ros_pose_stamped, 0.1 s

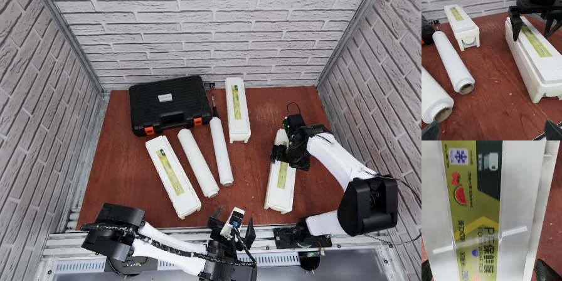R 257 -272 92, 8 -2 -100, -30 -95 -1, 96. L 57 -50 142, 86 -38 -35, -41 -91 -2, 97. Camera -98 44 878, 51 -3 -86, -4 -100 1
right_pose: {position: {x: 0.2573, y: -0.2719, z: 0.0918}, orientation: {x: 0.987, y: -0.154, z: 0.041, w: 0.003}}
right_gripper: {position: 0.0963}
left_pose: {position: {x: 0.0566, y: -0.0504, z: 0.1420}, orientation: {x: 0.801, y: -0.178, z: 0.560, w: 0.114}}
left_gripper: {position: 0.0967}

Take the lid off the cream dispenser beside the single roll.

right_pose: {position: {x: 0.2535, y: -0.2720, z: 0.0743}, orientation: {x: 0.989, y: -0.146, z: 0.028, w: 0.005}}
right_gripper: {position: 0.0968}
left_pose: {position: {x: 0.0568, y: -0.0504, z: 0.1422}, orientation: {x: 0.801, y: -0.178, z: 0.560, w: 0.114}}
left_gripper: {position: 0.0972}
